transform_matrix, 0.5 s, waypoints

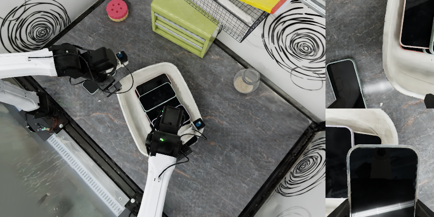R 274 -190 137, 25 -12 -96, -27 -96 5, 76. L 278 158 127, 30 -6 -95, -19 -98 0, 93. Camera 187 -200 902, 18 17 -97, 68 -73 0
right matrix: 0.929 -0.271 0.254 0.274 -0.247 -0.961 -0.123 -0.190 0.278 0.051 -0.959 0.137; gripper: 0.076
left matrix: 0.934 -0.194 0.300 0.278 -0.184 -0.981 -0.063 0.158 0.307 0.004 -0.952 0.127; gripper: 0.093

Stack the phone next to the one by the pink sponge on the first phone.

right matrix: 0.943 -0.047 0.330 0.224 -0.044 -0.999 -0.017 -0.296 0.330 0.001 -0.944 0.140; gripper: 0.062
left matrix: 0.904 -0.294 0.311 0.318 -0.277 -0.956 -0.099 0.034 0.326 0.003 -0.945 0.133; gripper: 0.094
